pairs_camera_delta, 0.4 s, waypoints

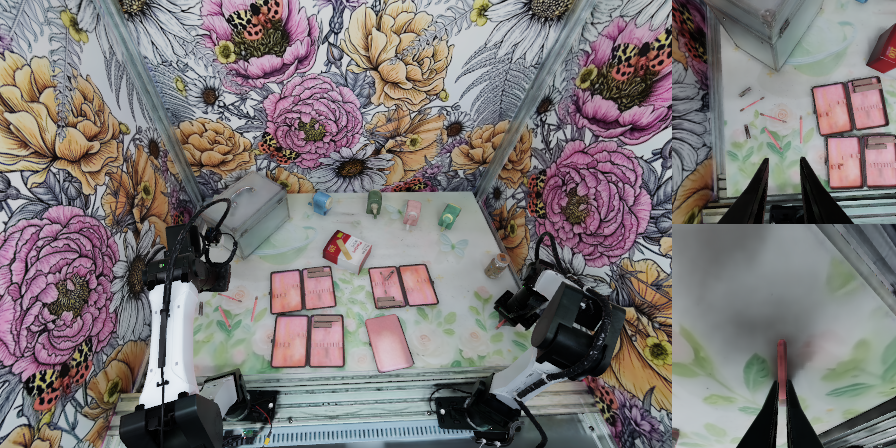R 507 294 903, -2 65 76, 61 61 -51, 8. L -298 138 765, -1 21 98, 100 4 0, 30. Camera 885, 2 -64 -76

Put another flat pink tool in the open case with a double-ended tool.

R: position x=-76 y=-55 z=-31 rotation rx=-0.5 ry=-5.9 rz=-6.4 grip=-6 | L: position x=+0 y=+1 z=+0 rotation rx=+0.1 ry=-0.1 rz=-0.1 grip=-1
